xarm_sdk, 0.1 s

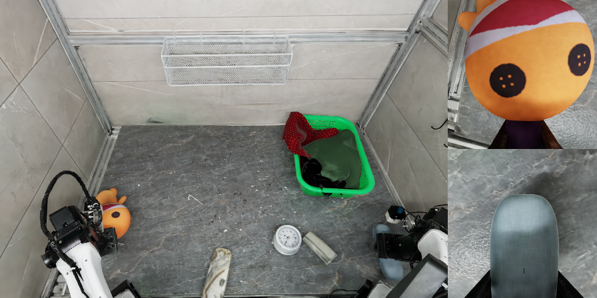R 159 -435 55, 27 -6 -96, -15 -99 2, 61. L 169 407 108, 39 11 -91, 26 -97 -1, 26. Camera -118 61 860, 65 0 -76, -1 -100 -1
right.set_servo_cartesian([159.2, -435.2, 54.6, 178.8, -16.2, -8.0])
right.set_gripper_position(566)
left.set_servo_cartesian([169.1, 406.9, 108.4, -179.5, -24.2, 14.7])
left.set_gripper_position(239)

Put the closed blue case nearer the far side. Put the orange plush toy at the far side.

right.set_servo_cartesian([161.3, -372.4, 97.2, 180.1, -15.8, -8.0])
right.set_gripper_position(185)
left.set_servo_cartesian([236.9, 410.9, 129.3, -180.3, -23.8, 15.1])
left.set_gripper_position(0)
